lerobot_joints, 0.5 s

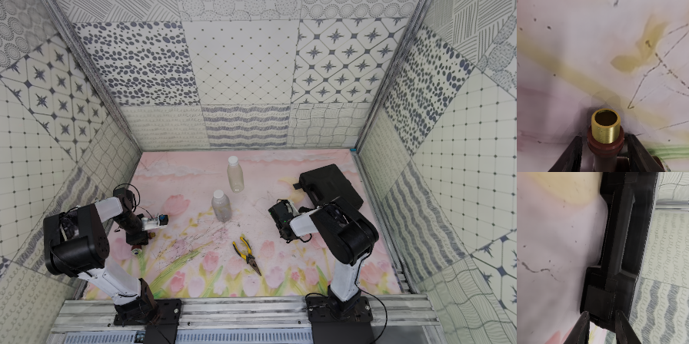R joints 32 104 39 -6 63 -22, 328 -274 48, 60 -67 -43, 29 -31 90, 22. L joints 19 98 52 -43 -1 89, 256 398 15, 0 0 -100, -93 -36 0, 41. Camera -129 -58 879, 63 0 -77, -1 -100 -1
{"right_j1.pos": 31.7, "right_j2.pos": 103.8, "right_j3.pos": 39.5, "right_j4.pos": -5.6, "right_j5.pos": 63.5, "right_j6.pos": -22.4, "right_grip.pos": 25, "left_j1.pos": 19.1, "left_j2.pos": 98.1, "left_j3.pos": 51.9, "left_j4.pos": -42.6, "left_j5.pos": -0.7, "left_j6.pos": 89.1, "left_grip.pos": 47}

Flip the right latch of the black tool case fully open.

{"right_j1.pos": 27.3, "right_j2.pos": 102.8, "right_j3.pos": 36.8, "right_j4.pos": 2.4, "right_j5.pos": 61.2, "right_j6.pos": -29.7, "right_grip.pos": 26, "left_j1.pos": 19.1, "left_j2.pos": 98.1, "left_j3.pos": 51.9, "left_j4.pos": -42.6, "left_j5.pos": -0.7, "left_j6.pos": 89.1, "left_grip.pos": 47}
